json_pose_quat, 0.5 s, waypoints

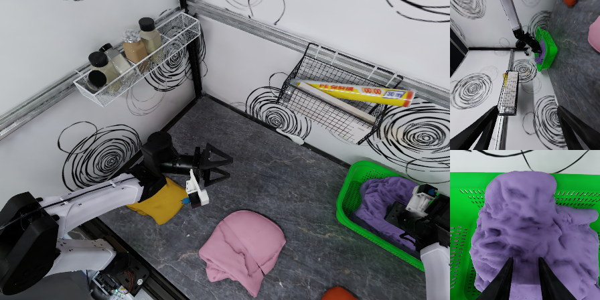R 620 -352 80, 61 1 -79, 1 -100 0, 40. L 368 149 251, 51 -86 -6, -4 5 -100, 92. Camera 148 5 766, 44 30 -85, 56 -83 0
{"right": {"position": [0.620, -0.352, 0.080], "rotation": [0.001, -0.946, -0.007, -0.324], "gripper": 0.040}, "left": {"position": [0.368, 0.149, 0.251], "rotation": [0.177, -0.195, 0.703, -0.661], "gripper": 0.092}}

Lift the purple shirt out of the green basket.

{"right": {"position": [0.617, -0.355, 0.072], "rotation": [0.003, -0.948, -0.003, -0.317], "gripper": 0.026}, "left": {"rotation": [0.177, -0.195, 0.702, -0.661], "gripper": 0.093}}
